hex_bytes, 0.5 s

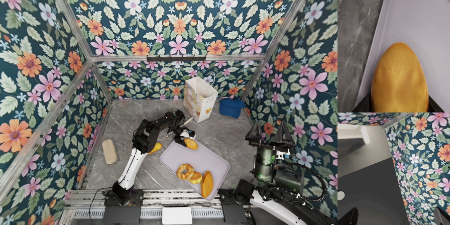R 367 425 286, 21 -52 83, -27 79 56, 94. L 119 854 441, 60 71 -36, -52 1 -86, 63. Camera 881, -1 77 63, 100 1 0

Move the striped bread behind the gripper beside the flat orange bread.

8008008008008008000019978D45B98147CE7E8517
